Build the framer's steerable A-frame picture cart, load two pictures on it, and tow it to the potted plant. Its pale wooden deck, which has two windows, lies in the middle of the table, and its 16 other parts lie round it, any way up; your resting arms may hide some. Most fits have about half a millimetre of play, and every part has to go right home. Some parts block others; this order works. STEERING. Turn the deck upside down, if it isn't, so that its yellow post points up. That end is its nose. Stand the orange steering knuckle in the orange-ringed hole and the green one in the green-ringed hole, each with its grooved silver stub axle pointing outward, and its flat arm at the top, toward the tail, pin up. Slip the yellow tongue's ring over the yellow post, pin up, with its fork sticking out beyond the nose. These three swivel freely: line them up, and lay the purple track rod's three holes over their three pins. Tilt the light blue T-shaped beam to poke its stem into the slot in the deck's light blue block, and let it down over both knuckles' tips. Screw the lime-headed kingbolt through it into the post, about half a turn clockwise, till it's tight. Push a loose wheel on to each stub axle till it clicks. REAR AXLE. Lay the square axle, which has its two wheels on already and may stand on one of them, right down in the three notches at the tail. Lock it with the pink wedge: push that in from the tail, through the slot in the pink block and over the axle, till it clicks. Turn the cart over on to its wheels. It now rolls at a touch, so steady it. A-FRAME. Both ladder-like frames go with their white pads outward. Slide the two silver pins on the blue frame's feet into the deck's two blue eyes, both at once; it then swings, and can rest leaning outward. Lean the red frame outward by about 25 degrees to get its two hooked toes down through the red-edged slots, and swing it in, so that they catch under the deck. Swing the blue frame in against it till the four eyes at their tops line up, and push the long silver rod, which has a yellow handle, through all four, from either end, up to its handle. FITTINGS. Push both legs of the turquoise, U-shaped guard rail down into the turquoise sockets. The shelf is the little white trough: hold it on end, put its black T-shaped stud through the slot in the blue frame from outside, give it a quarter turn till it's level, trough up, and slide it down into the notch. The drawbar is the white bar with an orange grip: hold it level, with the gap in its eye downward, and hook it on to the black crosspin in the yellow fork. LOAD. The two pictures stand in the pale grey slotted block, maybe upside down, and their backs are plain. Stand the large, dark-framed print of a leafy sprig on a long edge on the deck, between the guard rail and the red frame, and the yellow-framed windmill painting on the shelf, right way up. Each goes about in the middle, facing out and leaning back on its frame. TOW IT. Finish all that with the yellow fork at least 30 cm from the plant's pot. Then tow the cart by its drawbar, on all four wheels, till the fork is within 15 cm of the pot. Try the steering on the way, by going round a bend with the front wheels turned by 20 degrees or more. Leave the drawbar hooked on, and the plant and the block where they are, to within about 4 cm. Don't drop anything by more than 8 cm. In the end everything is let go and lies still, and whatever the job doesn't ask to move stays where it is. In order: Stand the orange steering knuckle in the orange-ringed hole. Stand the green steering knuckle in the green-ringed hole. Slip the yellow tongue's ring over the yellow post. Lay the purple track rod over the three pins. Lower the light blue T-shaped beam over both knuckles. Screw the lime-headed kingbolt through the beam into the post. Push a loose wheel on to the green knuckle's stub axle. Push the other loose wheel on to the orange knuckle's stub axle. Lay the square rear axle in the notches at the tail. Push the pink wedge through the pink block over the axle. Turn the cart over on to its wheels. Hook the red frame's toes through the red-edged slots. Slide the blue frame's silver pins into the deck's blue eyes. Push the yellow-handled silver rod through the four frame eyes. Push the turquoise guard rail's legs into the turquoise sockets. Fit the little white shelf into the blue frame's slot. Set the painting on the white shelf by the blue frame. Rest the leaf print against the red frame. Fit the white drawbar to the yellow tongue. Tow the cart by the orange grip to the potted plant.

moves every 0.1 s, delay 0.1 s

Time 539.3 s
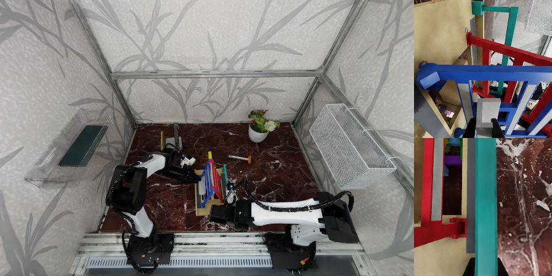C550 R520701314496588548600501506016 L487689340593530480531405503013

L499504500
L499503500
L499503500
L499503500
L499503500
L499503500
L499502500
L499502500
L499502500
L499502500
L499502500
L499502500
L500501500
hold
L500501500500500500514
L500501500500500500512
L500498500500500499507
L502494500
L502494500
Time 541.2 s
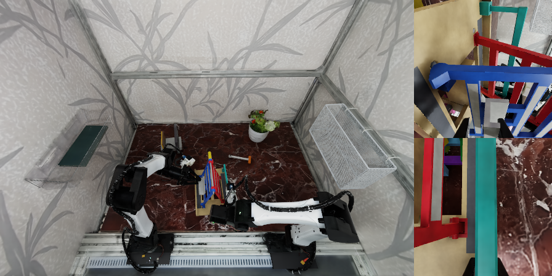C550 R520701314496588548600501506016 L486691340592533480534406503025

L502495500
L502495500
L502495500
L492492502
L483490504
L474483508499499499500
L468478509499499501500
